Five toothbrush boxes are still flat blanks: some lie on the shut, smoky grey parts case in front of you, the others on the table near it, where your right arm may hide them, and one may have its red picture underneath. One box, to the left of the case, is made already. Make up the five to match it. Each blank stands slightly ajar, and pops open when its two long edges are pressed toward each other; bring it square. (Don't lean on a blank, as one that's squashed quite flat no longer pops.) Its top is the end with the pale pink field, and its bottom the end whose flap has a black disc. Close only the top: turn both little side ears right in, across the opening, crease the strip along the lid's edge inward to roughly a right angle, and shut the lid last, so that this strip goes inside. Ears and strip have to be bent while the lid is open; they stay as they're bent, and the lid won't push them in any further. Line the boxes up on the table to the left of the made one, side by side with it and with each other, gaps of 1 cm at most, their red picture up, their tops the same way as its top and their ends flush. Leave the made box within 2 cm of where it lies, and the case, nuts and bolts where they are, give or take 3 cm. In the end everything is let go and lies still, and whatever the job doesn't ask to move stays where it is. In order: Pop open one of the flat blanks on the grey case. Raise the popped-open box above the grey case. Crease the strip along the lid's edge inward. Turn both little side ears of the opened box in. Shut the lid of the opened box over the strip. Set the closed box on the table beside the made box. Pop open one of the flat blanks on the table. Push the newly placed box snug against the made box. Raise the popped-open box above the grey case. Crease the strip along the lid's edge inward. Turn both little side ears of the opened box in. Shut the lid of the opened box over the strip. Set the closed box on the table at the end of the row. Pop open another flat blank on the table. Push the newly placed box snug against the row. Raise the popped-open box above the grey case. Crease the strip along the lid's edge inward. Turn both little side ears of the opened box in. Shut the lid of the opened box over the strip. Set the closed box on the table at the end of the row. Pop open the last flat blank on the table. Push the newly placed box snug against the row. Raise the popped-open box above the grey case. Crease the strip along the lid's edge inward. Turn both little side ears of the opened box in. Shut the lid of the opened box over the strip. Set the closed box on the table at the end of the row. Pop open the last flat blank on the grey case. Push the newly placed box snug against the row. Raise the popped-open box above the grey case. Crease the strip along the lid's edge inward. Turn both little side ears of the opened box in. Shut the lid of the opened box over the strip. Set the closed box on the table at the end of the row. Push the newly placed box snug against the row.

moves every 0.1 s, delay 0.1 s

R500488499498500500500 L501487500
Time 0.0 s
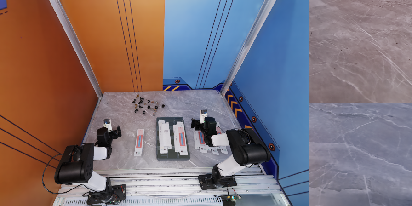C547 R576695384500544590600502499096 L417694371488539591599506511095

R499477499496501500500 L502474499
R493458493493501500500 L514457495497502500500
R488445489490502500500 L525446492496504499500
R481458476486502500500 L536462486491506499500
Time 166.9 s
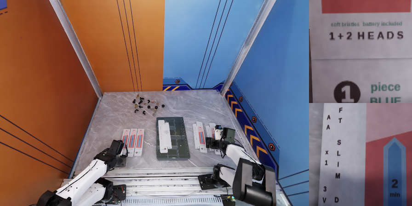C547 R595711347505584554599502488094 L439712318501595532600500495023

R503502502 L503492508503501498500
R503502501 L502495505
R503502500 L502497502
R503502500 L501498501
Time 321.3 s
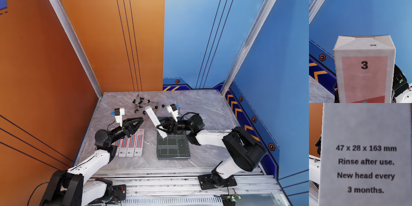C547 R497641340402482492482558580048 L481633344588473540519442420027

R500498499
R500498499
hold
hold
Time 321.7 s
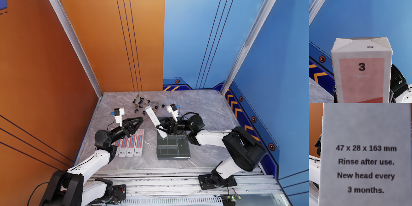C547 R497641340402482492482558580048 L481633343587472540519443420027

L501502500
L501502500
hold
hold
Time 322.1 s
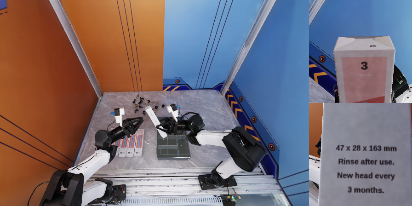C547 R497641340402481492482558580048 L481633344587472540518443420027

hold
hold
L500501499500500500540
L500501500500500500540
L500500500500500500524
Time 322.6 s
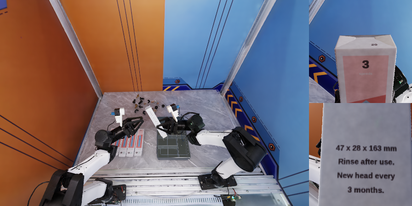C547 R497641340402481492482557580048 L481633344588473540518443420055

hold
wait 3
L503494502
L506490505
L508486509500500499500
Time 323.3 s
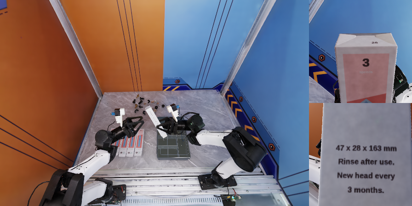C547 R497641340402481492482558580048 L482634343588473539518442420067

L508483513
L509485515499498498500
L510487515498498498500
L510488515498497499500
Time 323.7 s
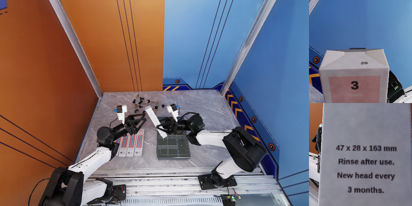C547 R497641340402482492482558580048 L485630345588471537515443419067

L508489514499497499500
L507491513500497500500
L504494511500497500500
L504495511500497500500
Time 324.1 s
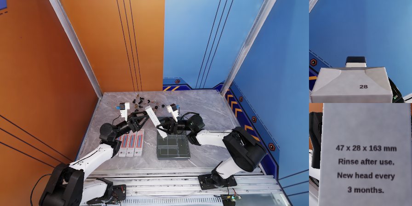C547 R497641340402482492482558580048 L488627347588471537514441420067

L504494510500497500500
L506492510501497500500
L507492510501497500500
L504493509501497500500
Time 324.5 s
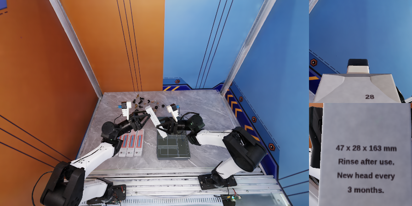C547 R497641340402481492482558580048 L490627348588471537514441421067

L501495508501497500500
L499496507501497500500
L499496506501497500500
L499496506501497500500
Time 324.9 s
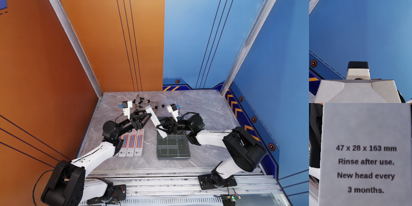C547 R497641340402481492482558580048 L491627349588471538515441421067

L499495506501497500500
L500496505
L500497503
hold
